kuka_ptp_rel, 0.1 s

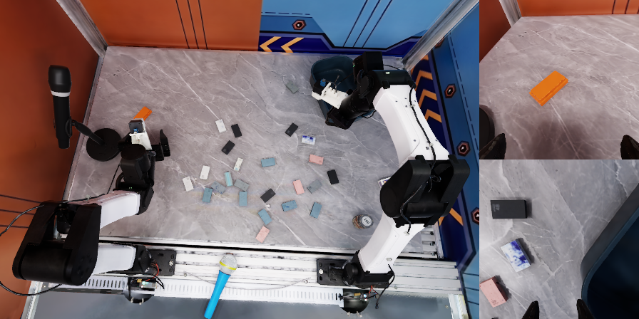R joints 4 122 107 -66 -10 -50, 446 -245 104, 15 19 -97, 81 -58 1, 33. L joints -3 91 20 47 -17 1, 374 331 74, 89 24 -39, 21 -97 -12, 94. Camera 67 18 818, 31 2 -95, 5 -100 0

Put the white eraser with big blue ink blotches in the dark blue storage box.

R: PTP_REL {A1 1.18, A2 -0.71, A3 -2.38, A4 0.59, A5 -0.65, A6 -4.33}
R: GRIP(49.5)
